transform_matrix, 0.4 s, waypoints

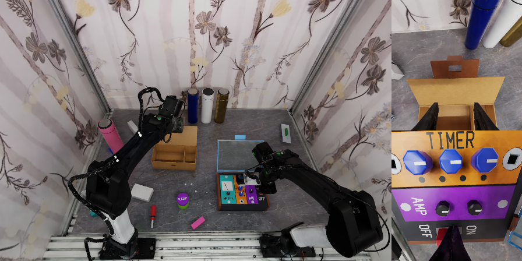R 208 -226 84, 1 2 -100, 100 -5 1, 2. L 453 143 219, 67 -6 -74, -9 -100 0, 45. Camera -116 62 882, 62 -2 -78, -1 -100 1
right matrix: 0.048 0.999 0.010 0.208 0.999 -0.049 0.016 -0.226 0.017 0.009 -1.000 0.084; gripper: 0.002
left matrix: 0.738 -0.088 0.669 0.453 -0.068 -0.996 -0.056 0.143 0.671 -0.004 -0.741 0.219; gripper: 0.045

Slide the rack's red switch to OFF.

right matrix: 0.048 0.999 0.001 0.212 0.999 -0.048 0.013 -0.228 0.013 0.000 -1.000 0.099; gripper: 0.003
left matrix: 0.738 -0.087 0.669 0.452 -0.067 -0.996 -0.055 0.143 0.671 -0.004 -0.741 0.219; gripper: 0.044
